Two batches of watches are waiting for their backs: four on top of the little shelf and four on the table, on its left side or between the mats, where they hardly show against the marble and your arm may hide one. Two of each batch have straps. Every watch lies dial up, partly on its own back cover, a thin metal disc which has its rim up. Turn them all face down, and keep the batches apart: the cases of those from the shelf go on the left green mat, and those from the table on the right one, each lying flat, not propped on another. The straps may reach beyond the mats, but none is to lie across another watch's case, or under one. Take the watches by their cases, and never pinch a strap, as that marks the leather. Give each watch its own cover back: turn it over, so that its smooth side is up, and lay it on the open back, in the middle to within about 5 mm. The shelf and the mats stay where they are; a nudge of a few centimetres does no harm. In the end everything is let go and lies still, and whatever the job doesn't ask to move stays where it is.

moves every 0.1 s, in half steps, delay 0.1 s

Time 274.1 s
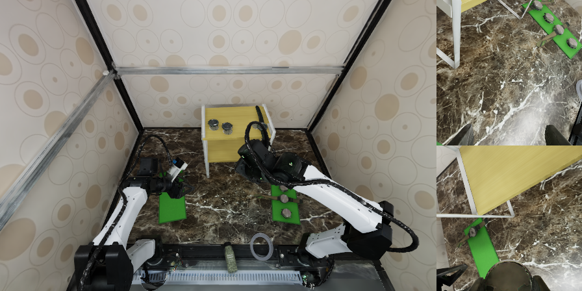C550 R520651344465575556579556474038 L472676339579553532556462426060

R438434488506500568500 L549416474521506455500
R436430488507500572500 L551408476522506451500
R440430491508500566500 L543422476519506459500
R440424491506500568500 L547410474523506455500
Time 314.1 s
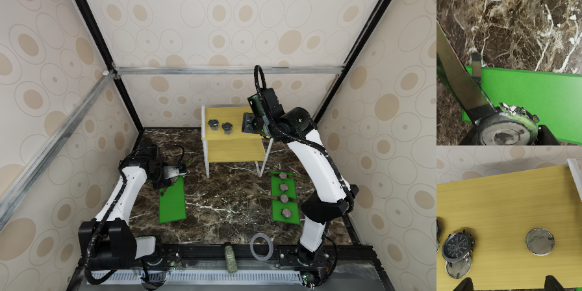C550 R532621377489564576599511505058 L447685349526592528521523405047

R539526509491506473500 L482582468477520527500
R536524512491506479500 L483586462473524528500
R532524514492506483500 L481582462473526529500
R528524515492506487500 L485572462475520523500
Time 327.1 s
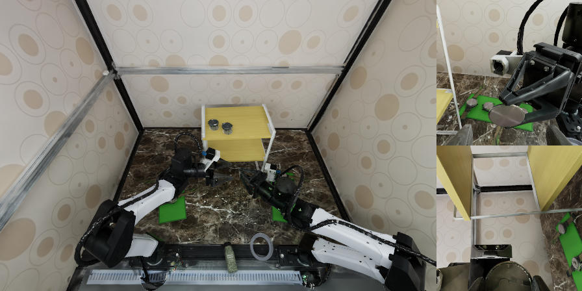C550 R522655344430511571508599492038 L514649342600503502502495400061

R498444498514500516500 L500486502505498495500
R500456500512500513500 L500494502
R500468500509500509500
R500476502505500505500
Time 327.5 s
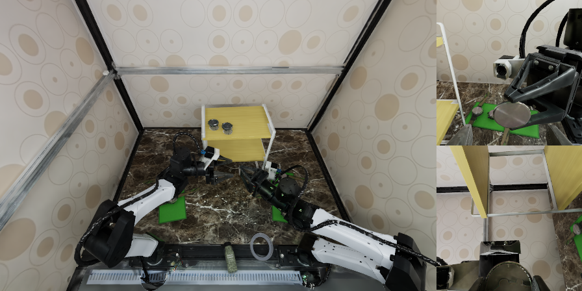C550 R522649343429503571502600497038 L514647343600501503503498400061

R500486502
R500492502
hold
hold
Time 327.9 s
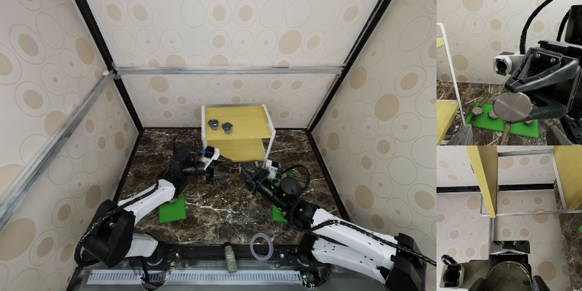C550 R522647343429501571500600499038 L514647343600501503503498400061

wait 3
R500504500
R500504500
R500506500
R500506500
R500506500
R500506500
R500504500
hold
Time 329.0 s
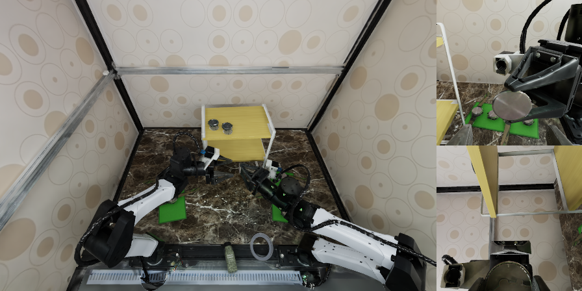C550 R522647343429501571500600498038 L514647342600501503503498400061

hold
L506502499
L514500498
L522500497
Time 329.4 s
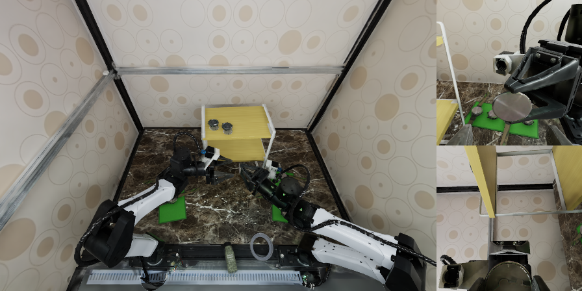C550 R522648343429502571501600498038 L515647342600501502502497400061

L526498501
L521496503
L519494506
L517494506
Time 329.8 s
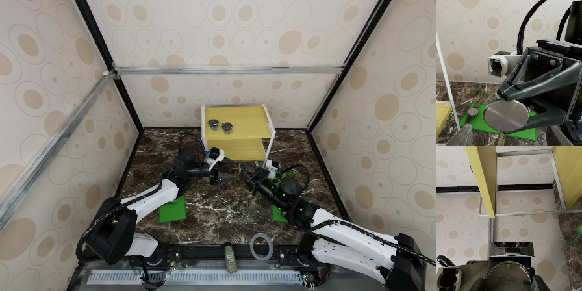C550 R522648343429502571501600498038 L518648341600502502502497400061

L517494506
L513492506
L513492504
L515492504
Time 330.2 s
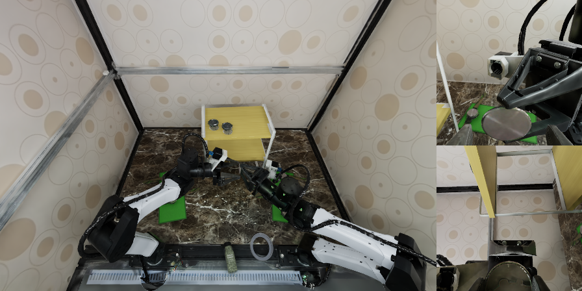C550 R522648343429502571501600498038 L521648342600502502502496400061

L511492505504500500495
L507492505504500500495
L501492506504498500495
L500494504
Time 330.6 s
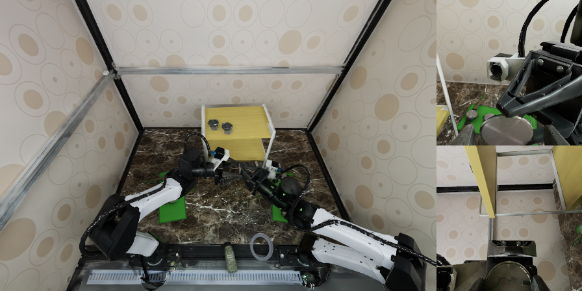C550 R522648343429502571501600498038 L522648342600502502502496400056

L500494504
L500494502
L500494502
L500494500
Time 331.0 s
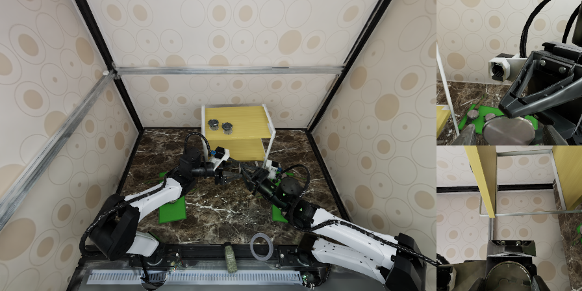C550 R522648343429502571501600498038 L522648342600502503503496400056

L500496500504500498495
L500496500502500500495
L500496500502500500494
L500496500502500498494
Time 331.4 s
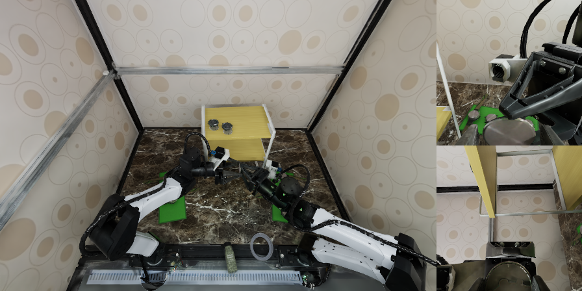C550 R522648343429502571501600498038 L522647342600502503503498400050

L500500500500500500494
L500500498500500500494
L500500500500500500494
L500500500500500500494
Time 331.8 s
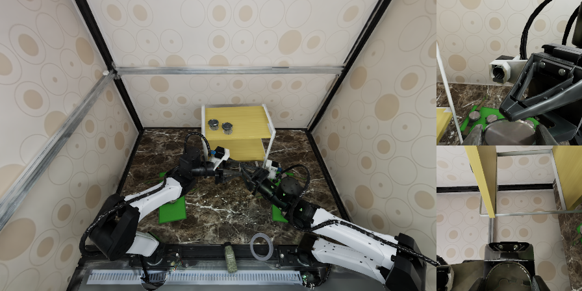C550 R522648343429502571500600498038 L522647342600502503503498400041

L500500500500500500494
L500500498500502500494
L500500498500502500495
L500500498500502500495
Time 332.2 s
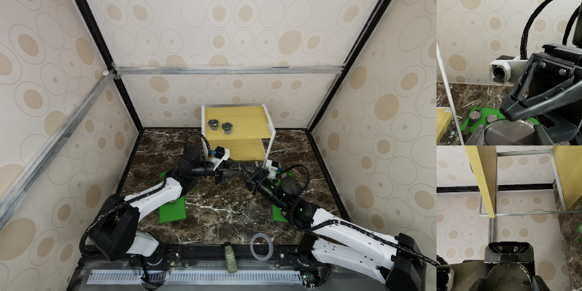C550 R522648343429502571500600498038 L522647342600502503503498400039

L500500498500502500507
hold
hold
hold
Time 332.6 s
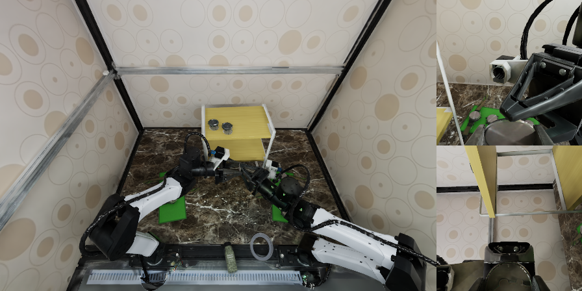C550 R522648343429502571500600498038 L522647342600502503503498400039

R500500500500500500514
R500500500500500500511
R500500500500500500506
hold
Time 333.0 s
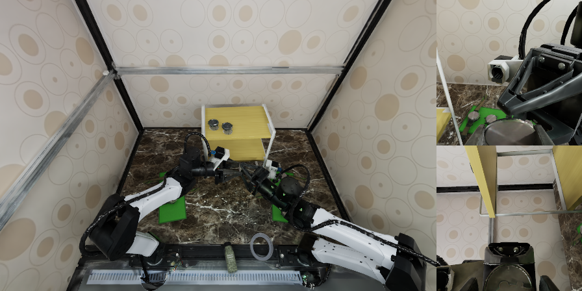C550 R522648343429502571500600498050 L522647342600502502502498400039

hold
hold
R512500497 L486500504
R525502491 L474500503
R531496490502498498500 L456510501500498504500
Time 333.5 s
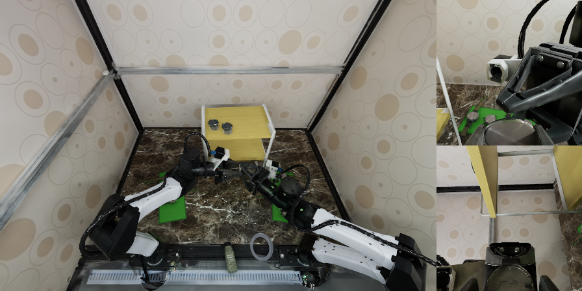C550 R523646343430500571499600500050 L522647342600502501502498400039

R533502492501498492500 L441518499499498508500
R509508505501492474500 L437544494498500520500
R488506518501490462500 L440574489494502535500
R478504517502488464500 L458578487490504533500
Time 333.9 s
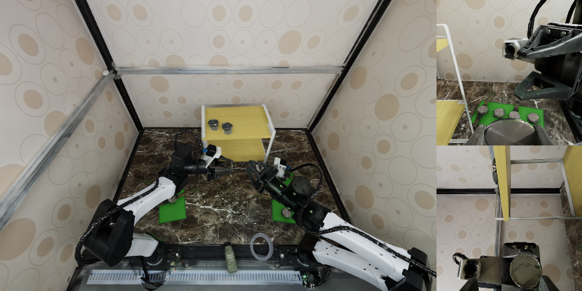C550 R528640344430499571502600504050 L513649345600507505505501400039

R476502517506488463500 L458582487490504535500
R474520521503486455500 L452580486493504537500
R478516521503488457500 L450572488494504535500
R479502525507488457500 L444576485493504537500
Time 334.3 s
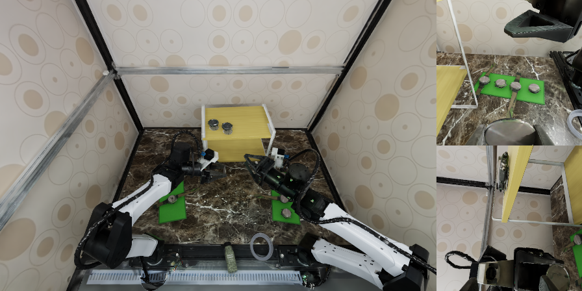C550 R525636348428508569518598508050 L506659346597524505505500400039

R477504525508486455500 L437584482491504541500
R479512527505488459500 L441582483489502538500
R479514529505488457504 L435584480489502542500
R481514529504486453500 L431584476489502544500
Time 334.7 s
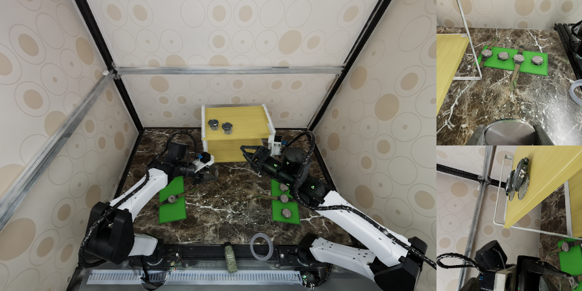C550 R522631353427516566533593515050 L498667346592540505505501400039

R483512526505488457500 L435572478489502540500
R485510528507488457500 L431572476489502542500
R486516530505486455500 L426574475487502544500
R488520530503488457500 L430566474489502540500
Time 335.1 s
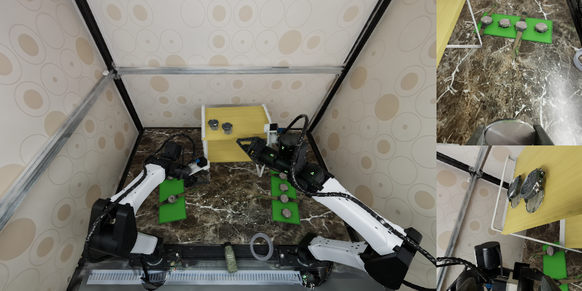C550 R520627358428525564548585522053 L488676347583556506506502400039

R486520534505488457506 L426566473487502540500
R488522532505488455507 L422566469487502542500
R490522531503488457500 L428558473487502538500
R492522531503488457500 L424558469487502540500
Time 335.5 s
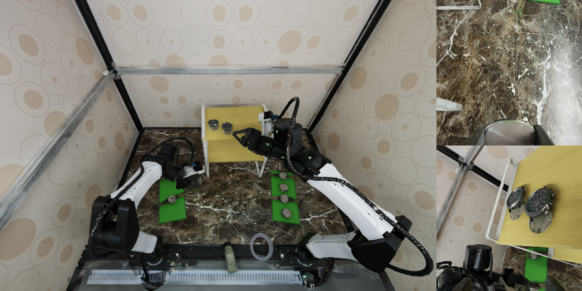C550 R517623365430533563561573530059 L478684346571570506507503400039

R494526531502488453500 L420558470485502542500
R493530527501490458500 L426554469485500538500
R495534529503490455505 L421556467485500540500
R499540528502490453505 L417556466485500542500
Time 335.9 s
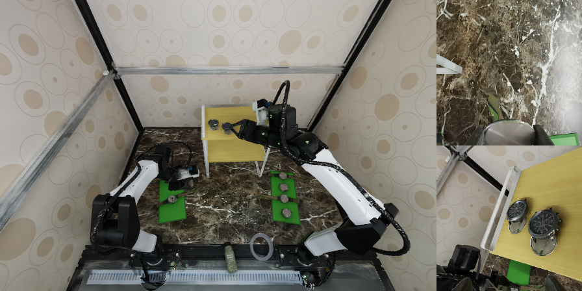C550 R516620369432541562570561537061 L467690347558581507507504400039

R501538526501492458500 L423554463485500538500
R502538530502492453500 L420558459481500543500
R503542528502492451500 L422562455479500545500
R503542524501494458500 L436558452478500537500
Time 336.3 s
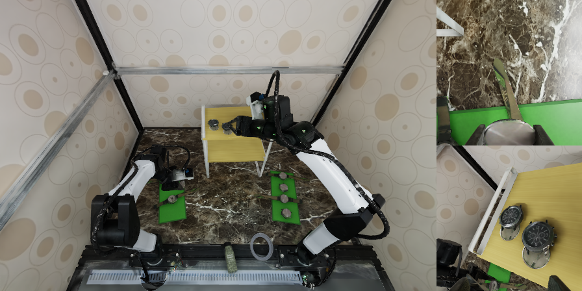C550 R515618374438548562578545544063 L456695348541591510507508401039

R504550520500492454500 L441556449477498539500
R506552517500492454500 L448552452479498539500
R502546520501494458500 L452548456480496537500
R502550516501494458500 L458546457480496537500
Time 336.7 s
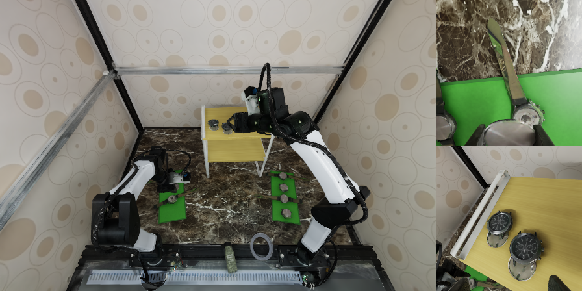C550 R515618378444554563583529549063 L448700347525596508506507400039

R499552510499494458500 L465542458480496535500
R497552508497494460500 L471540457480494533500
R499550508498494464500 L471538457482494530500
R501552506494496468500 L475538457481492527500
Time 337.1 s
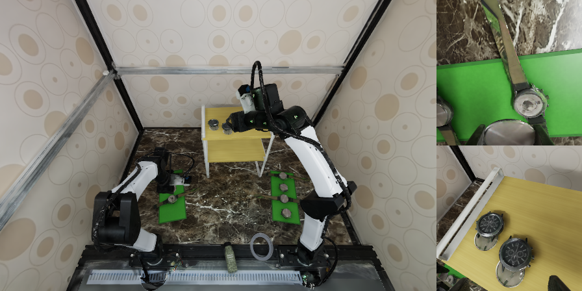C550 R515619380450558564584514552063 L445703347511599508505507400039

R499554506495496472500 L476538457481492523500
R495550509495496476500 L479538458482492520500
R495548507494498481500 L482534456482494516500
R495544505492498485500 L487528457483494512500
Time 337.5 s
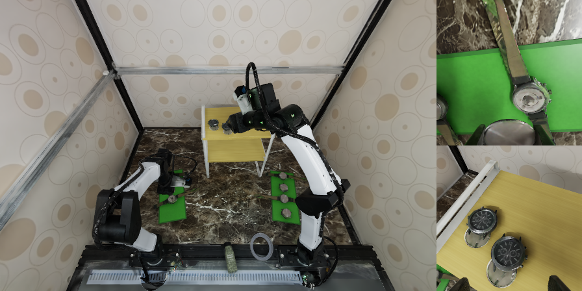C550 R515621381454561564584506554063 L443705346503600507506507400039

R494540503490500487500 L489524459483496508500
R494536501491500489500 L489522457483496506500
R492536503491500491500 L491522457483496506500
R494540501491500491500 L490522455481496506500
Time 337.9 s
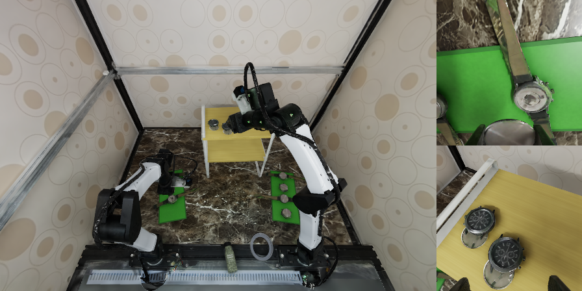C550 R515622381455562564584504554063 L443706346502600507506507400039

R494538501491500493500 L493518461485496506500
R496530500493500495500 L497510472488498503500
R498514502 L498504482492498501500
L499500492
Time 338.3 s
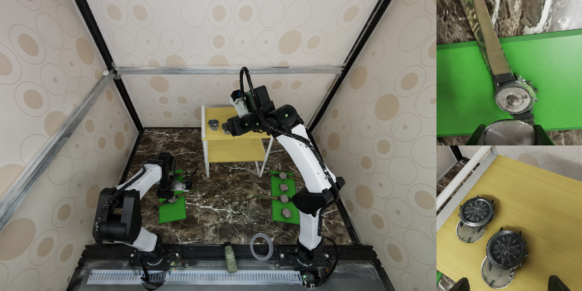C550 R515626381458566562584503554063 L442708342499600501508501400039

L500498496
hold
hold
R500496502
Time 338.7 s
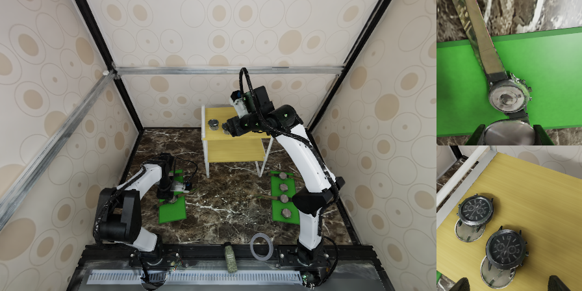C550 R515627381458567561584503554063 L442708341499600499508499400039

R500494502
R500492502 L500498504
R498494502 L500498504
R500494502 L500498504
R500494502 L502498504
R500494500 L502498504
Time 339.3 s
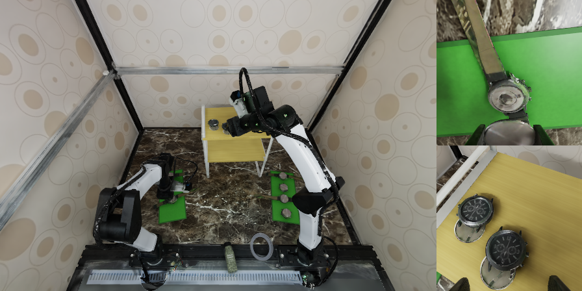C550 R514627381458566562584503554063 L442708341499600499508499400039

R500496500 L502498504
hold
hold
L500498504
L500498504
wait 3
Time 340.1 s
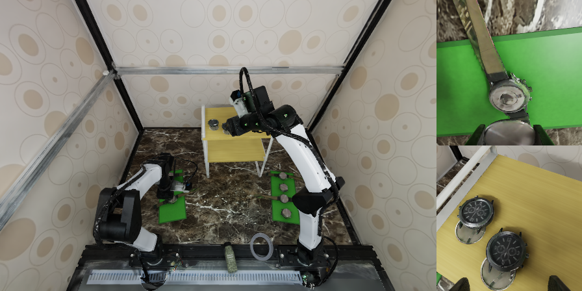C550 R514626381457566562584503554063 L442708341499600499508499400039

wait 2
R500504498
R498508502 L502506502
R495510505 L504510501
R491516511 L504518501
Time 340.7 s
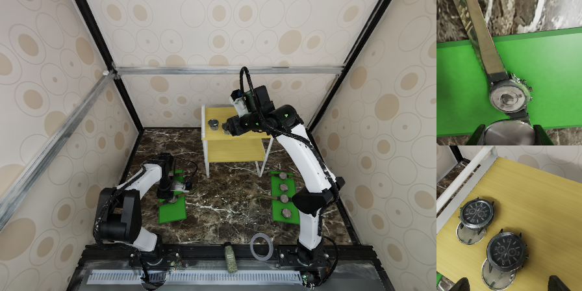C550 R514626381457565562584503554063 L442708341499600499508499400039

R486520516498502498500 L504526501
R482526520 L506532497
R481526523 L505538491
R482522518 L505538489
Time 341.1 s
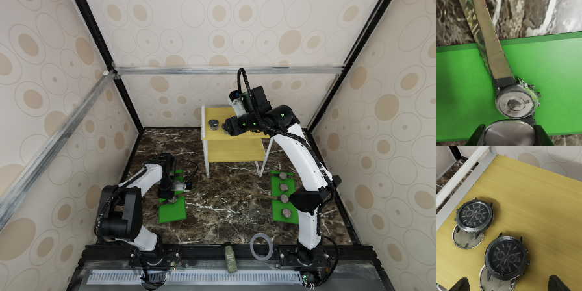C550 R513629384458567561584503554063 L442711342499600500508500400039

R484518518 L505536489
R482520518 L503530492
R484524518 L503526490
R486522514 L503522490
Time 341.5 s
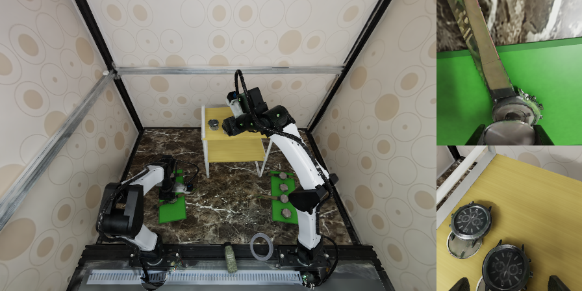C550 R511631386458566562584503554063 L443714343499600501508501400039

R486522514 L502518488
R486524514 L502516488
R488524514 L502514486
R488524514 L502512486
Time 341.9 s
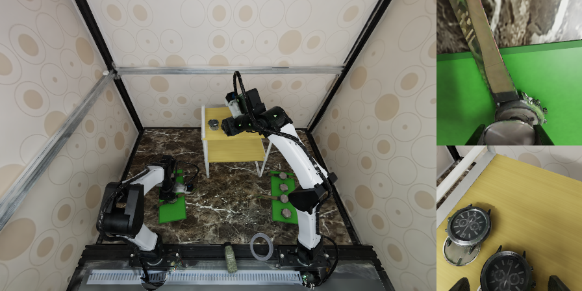C550 R510632387458566562584503554063 L443715343499600501508501400039

R489524511 L502510486
R491522509498504500495 L501506492
R493520507498502500495 L500502496
R493514505500502500494
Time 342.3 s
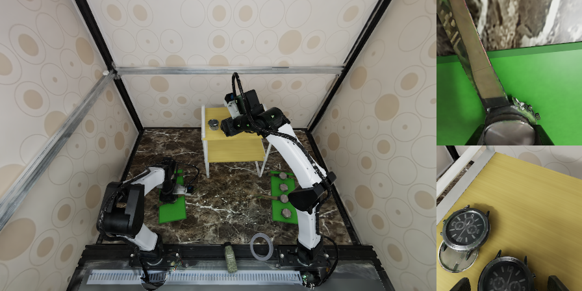C550 R510634388458566562584503553059 L443717341499600499508499400039

R495510505
R494506503
R496506500
R496506500
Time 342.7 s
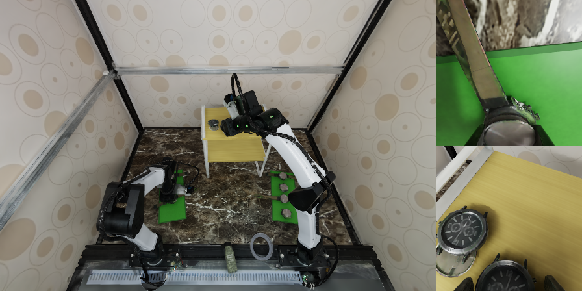C550 R509635389459566563585503553057 L443717341499600499508499400039

hold
R500498496
R501498496
R501498496
R501498496
R501498496
R501498496
R501498496
R501498496
R501498496
R501498496
R501498496
R501498496
R501498496
R501498496
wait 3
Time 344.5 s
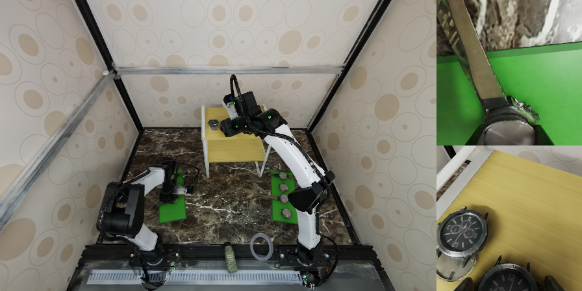C550 R509636389459566563585503553057 L443717341499600499508499400039

hold
hold
hold
hold
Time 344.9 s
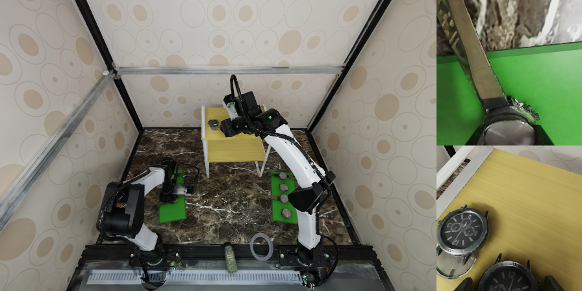C550 R509636388459566562585503553057 L443717341499600499508499400039

R500498502500500500495 L500500500500500500514
R500498502500500500495 L500500500500500500511
R500498502500500500490 L500500500500500500506
R500498502500500500490
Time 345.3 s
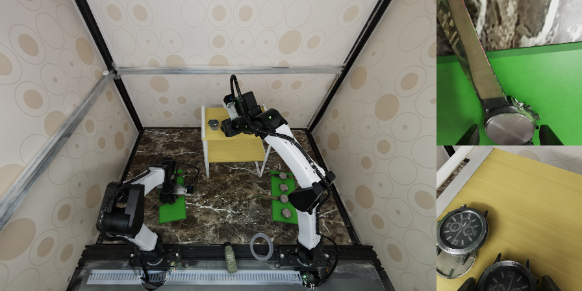C550 R509636388459566563585503553049 L443717341499600499508499400050

R500498502500500500490
R499498504500500500490
R499498504502500502495
R495500509502500502495
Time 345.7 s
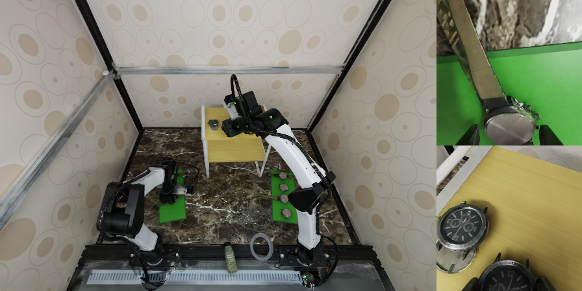C550 R510635388459567562585503553047 L443717341499600499508499400050

R495506509500500500495
R495504509502500502505
R495504509
R495506509
R497504504
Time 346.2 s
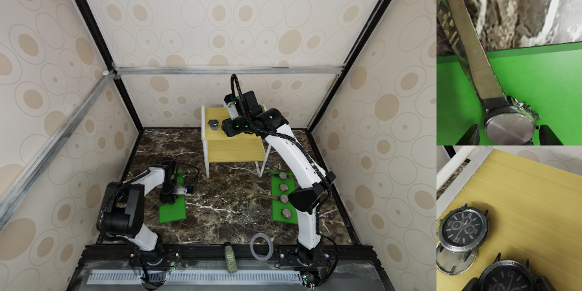C550 R509635388459566563585503553047 L443717341499600499508499400050

hold
hold
hold
hold
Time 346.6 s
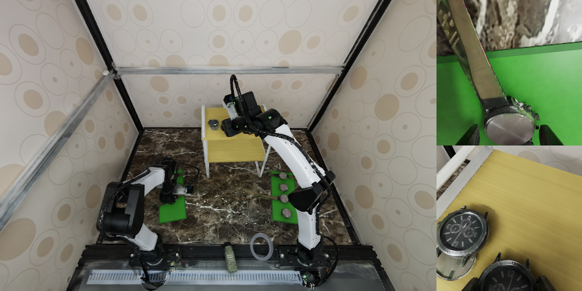C550 R509636389459566563585503553047 L443717341499600499508499400050

hold
R504498498
R504498498
R504498498
R501498496
R501498496
R504498498
R504498498
R504498498
R501498496
hold
R501498496
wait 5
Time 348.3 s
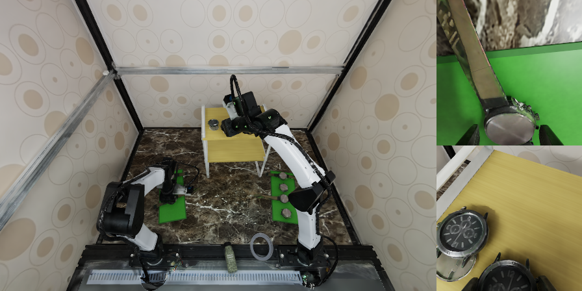C550 R509636389459566563585503553047 L443717341499600499508499400050

hold
hold
hold
R504488498 L500486500
R507478493502500502500 L500472502
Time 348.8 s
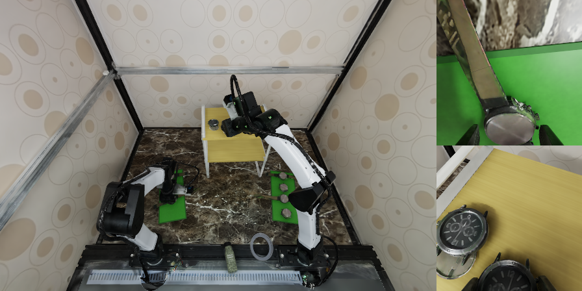C550 R509636388459566563585503553047 L443717341499600499508499400050

R512460484507500505500 L500448502
R514446480511500509500 L501424508
R519428473514500512500 L515410506506498487500
R520420469514502516500 L530408496505498477500
